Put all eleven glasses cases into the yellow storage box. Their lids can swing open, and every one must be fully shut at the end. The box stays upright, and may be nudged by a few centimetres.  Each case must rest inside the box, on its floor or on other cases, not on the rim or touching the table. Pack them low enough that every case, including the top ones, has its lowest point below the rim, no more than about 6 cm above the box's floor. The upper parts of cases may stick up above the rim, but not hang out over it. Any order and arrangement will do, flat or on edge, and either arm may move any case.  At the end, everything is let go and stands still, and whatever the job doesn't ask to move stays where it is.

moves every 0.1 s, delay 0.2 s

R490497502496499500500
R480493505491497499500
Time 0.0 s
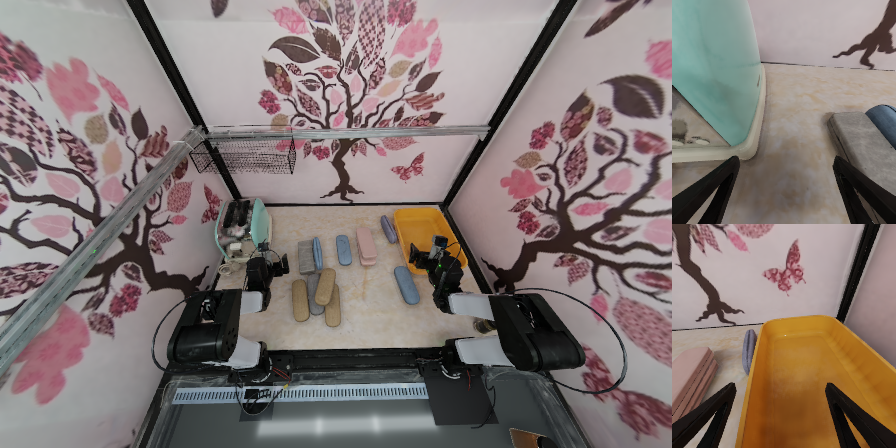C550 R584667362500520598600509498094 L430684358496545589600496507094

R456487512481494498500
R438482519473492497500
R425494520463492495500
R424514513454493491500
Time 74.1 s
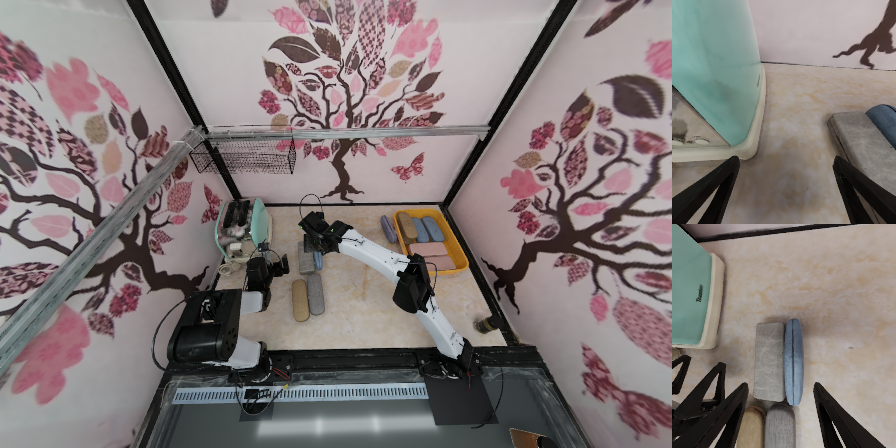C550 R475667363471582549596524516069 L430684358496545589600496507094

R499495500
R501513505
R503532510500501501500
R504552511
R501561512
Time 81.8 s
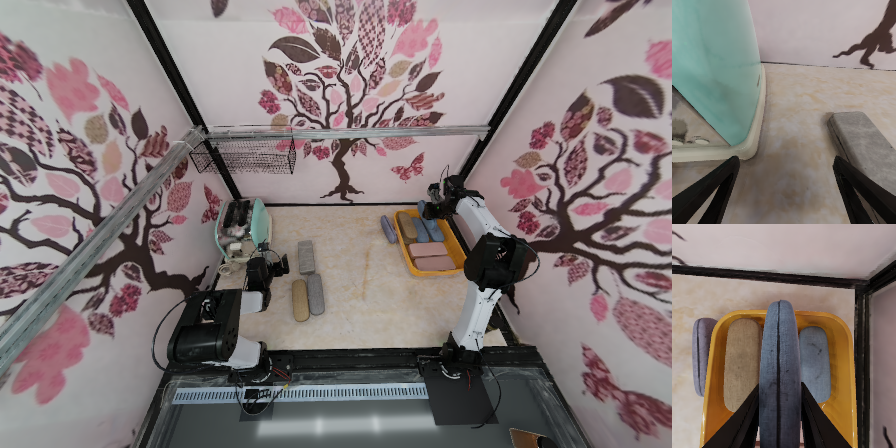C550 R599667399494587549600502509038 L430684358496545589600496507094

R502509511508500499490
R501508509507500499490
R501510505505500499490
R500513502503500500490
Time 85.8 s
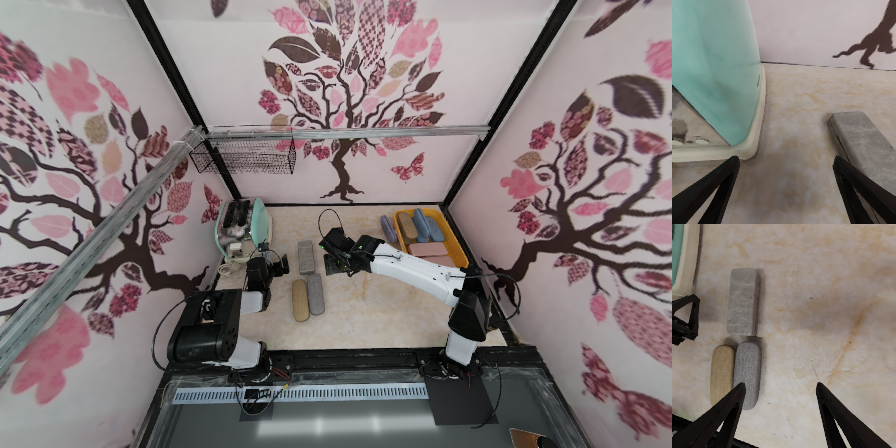C550 R491662333478589540596514522075 L430684358496545589600496507094

R471527477499507498500
R486517489501507498500
R496501501503507500500
R499491507504506501500
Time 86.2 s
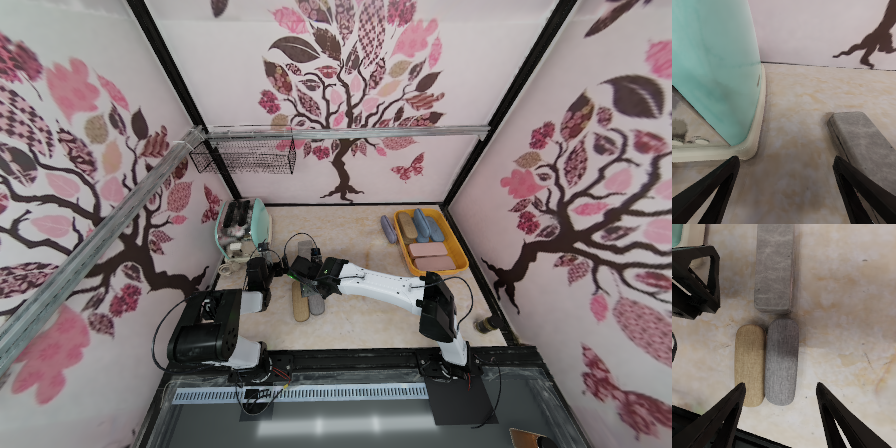C550 R477674320480591536597513521075 L430684358496545589600496507094

R500491508504504500500
R501492507504503500500
R502494506503503499500
R502495505503503499500
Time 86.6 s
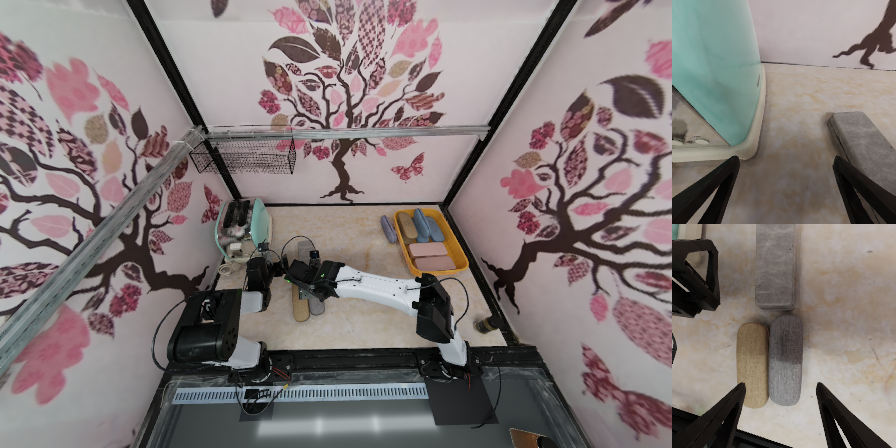C550 R476673321480591537597514519075 L430684358496545589600496507094

R502496505503502499500
R503499503
R504501501
R503502499
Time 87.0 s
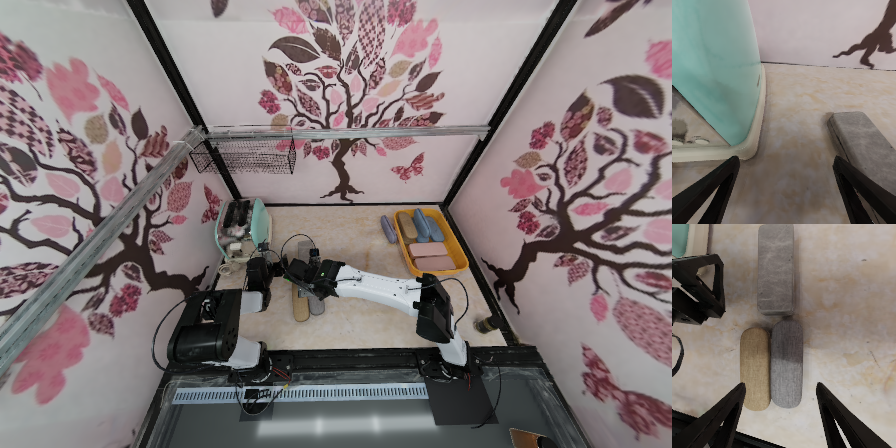C550 R476671322480589540597514517075 L430684358496545589600496507094

R502502499
hold
hold
hold
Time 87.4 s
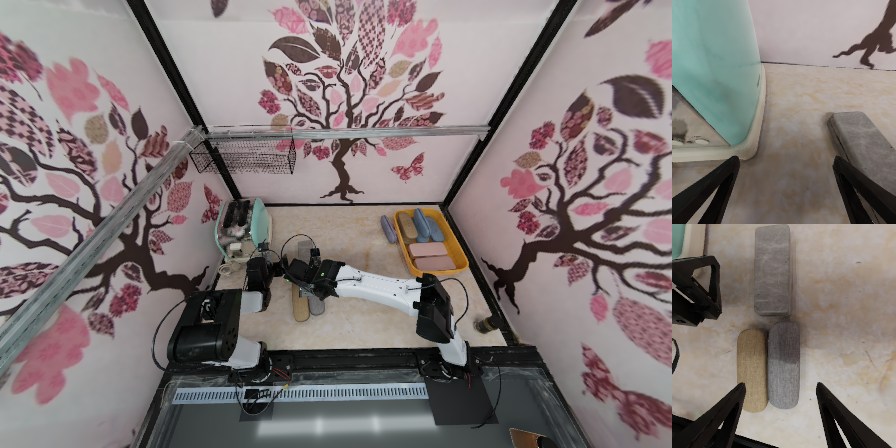C550 R477671322481589541598513517075 L430684358496545589600496507094

R498520514
R495538528
R492547551499499501500
R491547567
R490527552499497503500
R486503532501496506500
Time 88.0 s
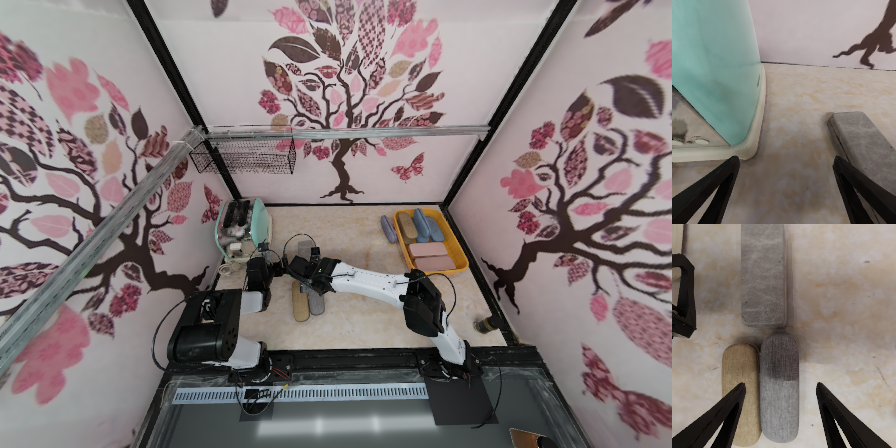C550 R477682332485590540598510514075 L430684358496545589600496507094

R485488509502494507500
R483486499501494507500
R486489497501495505500
R488489497500496505500
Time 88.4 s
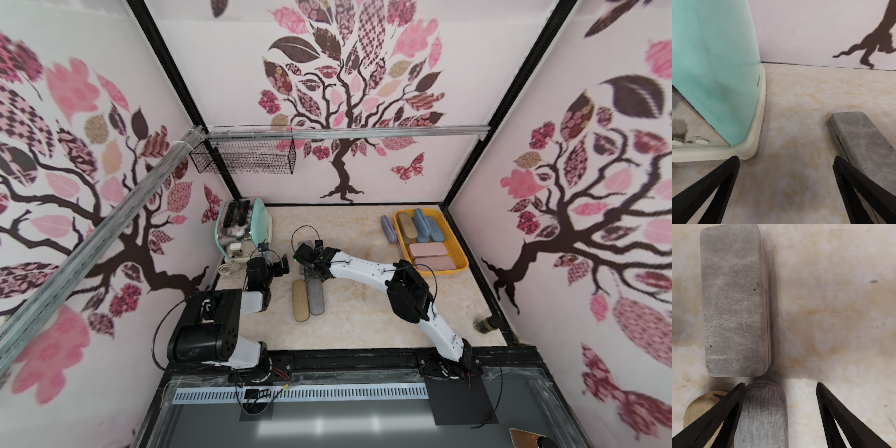C550 R477689344485590540599510513075 L430684358496545589600496507094

R489489497500496505500
R490490497500496504500
R491499498501497504500
R493507499501498503500
